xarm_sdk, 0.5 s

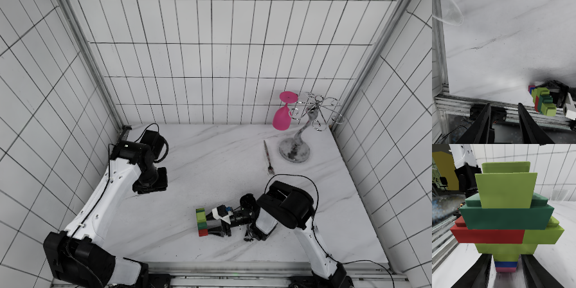R 195 92 42, -20 98 -10, 98 20 -1, 46. L 253 257 214, 14 3 -99, 18 -98 0, 41. Camera -119 47 893, 64 1 -76, 1 -100 0
right.set_servo_cartesian([194.7, 92.1, 42.1, -175.2, -84.4, 96.6])
right.set_gripper_position(418)
left.set_servo_cartesian([253.0, 256.5, 214.4, 179.9, -8.5, 10.6])
left.set_gripper_position(370)

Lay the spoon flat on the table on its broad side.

right.set_servo_cartesian([194.7, 94.1, 40.0, -173.0, -84.1, 93.9])
right.set_gripper_position(417)
left.set_servo_cartesian([292.9, 356.6, 214.8, 180.1, -8.9, 0.1])
left.set_gripper_position(364)
